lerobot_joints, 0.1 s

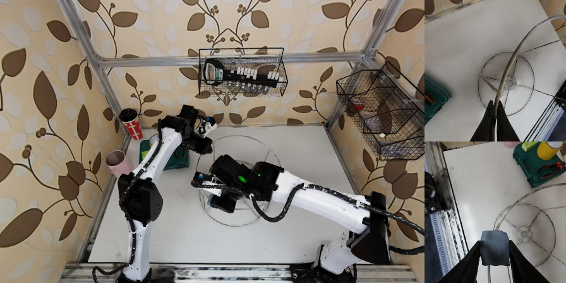R joints 56 90 85 -53 -2 -10, 213 31 225, 26 46 -85, 92 -39 6, 43. L joints -25 127 128 -69 24 11, 439 34 200, 17 -52 -84, -68 -68 28, 4. Camera -107 42 879, 66 -3 -75, -9 -100 -4
{"right_j1.pos": 56.3, "right_j2.pos": 90.4, "right_j3.pos": 85.4, "right_j4.pos": -53.0, "right_j5.pos": -2.3, "right_j6.pos": -10.0, "right_grip.pos": 47, "left_j1.pos": -24.6, "left_j2.pos": 126.7, "left_j3.pos": 128.5, "left_j4.pos": -68.8, "left_j5.pos": 23.5, "left_j6.pos": 11.2, "left_grip.pos": 5}

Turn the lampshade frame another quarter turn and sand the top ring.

{"right_j1.pos": 56.0, "right_j2.pos": 87.2, "right_j3.pos": 82.6, "right_j4.pos": -58.8, "right_j5.pos": -5.7, "right_j6.pos": -12.5, "right_grip.pos": 0, "left_j1.pos": -24.7, "left_j2.pos": 127.0, "left_j3.pos": 128.2, "left_j4.pos": -68.5, "left_j5.pos": 23.1, "left_j6.pos": 12.1, "left_grip.pos": 0}
